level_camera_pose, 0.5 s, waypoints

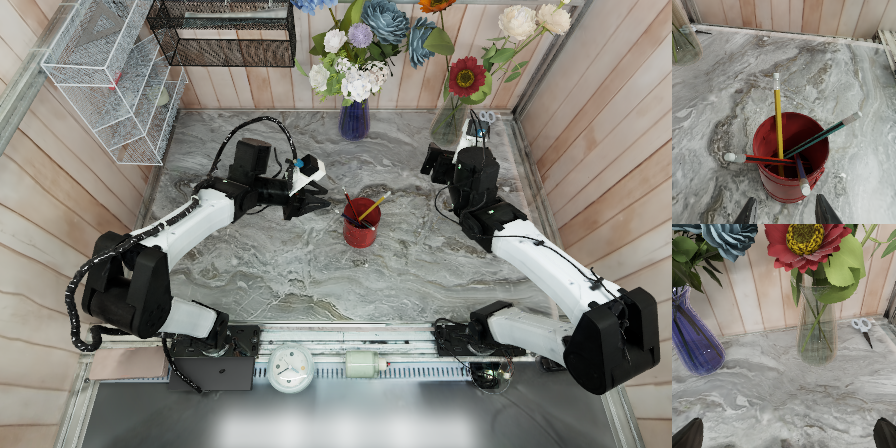R 260 628 526, 7 30 95, 99 10 -11, 94. L -30 685 438, 89 43 15, 17 -2 -98, 32. Camera 881, 0 88 48, 100 0 0
R565657382507530595599510489094 L493671360589543515517498402032

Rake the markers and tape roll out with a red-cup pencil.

L494670358590542509511498401032
